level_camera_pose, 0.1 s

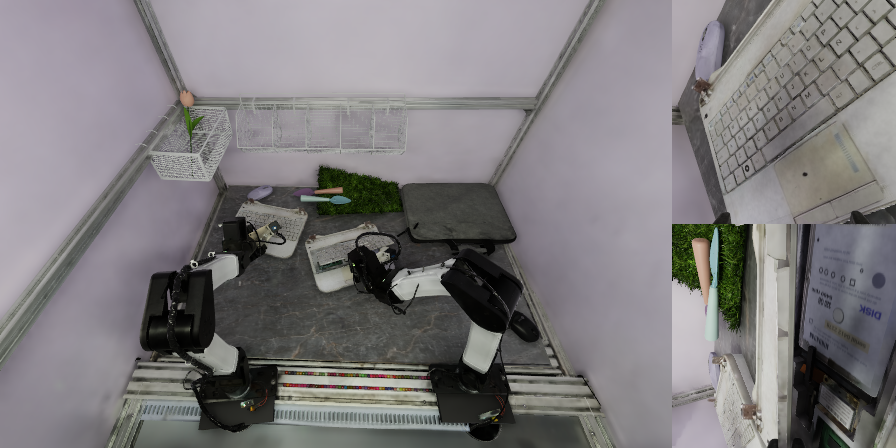R 55 780 499, -25 50 83, 21 86 -46, 4. L -274 757 553, -2 62 78, 54 67 -52, 50. Camera 858, 0 78 63, 100 0 0
R514695375475550583521586454004 L431689388498562578554567448050

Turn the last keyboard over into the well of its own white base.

R511693376473548584516588455000 L431689388499562578554567448050
